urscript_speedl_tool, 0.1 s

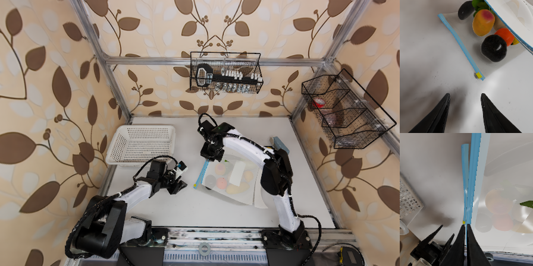R 42 767 452, -19 98 7, 91 20 -35, 3. L -92 833 364, 61 72 34, 58 -12 -80, 52. Camera 889, 0 78 63, 100 0 0

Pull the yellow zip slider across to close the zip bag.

speedl(in_tool([-0.001, -0.016, 0.016, -0.11, -0.01, -0.01]), a=5) # right
rq_move(255) # right
speedl(in_tool([-0.007, -0.033, -0.045, 0.02, 0.04, 0.02]), a=5) # left
rq_move(102) # left
